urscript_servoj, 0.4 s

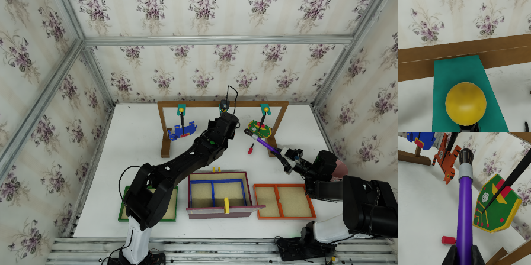R joints -17 86 18 53 -56 -39, 336 -262 142, 76 63 -13, 61 -65 45, 15. L joints -45 116 92 -4 -28 -13, 459 -58 221, 89 -24 -39, -27 -96 -1, 12. Camera -109 95 891, 61 -6 -79, -10 -99 0
servoj([-0.2922, 1.4987, 0.3118, 0.9248, -0.9723, -0.6816]) # right
rq_move(216) # right
servoj([-0.7936, 2.0202, 1.6094, -0.0638, -0.4804, -0.2213]) # left
rq_move(224) # left

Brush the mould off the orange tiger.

rq_move(255) # right
servoj([-0.7554, 1.9847, 1.5545, -0.0132, -0.3285, -0.1426]) # left
rq_move(255) # left
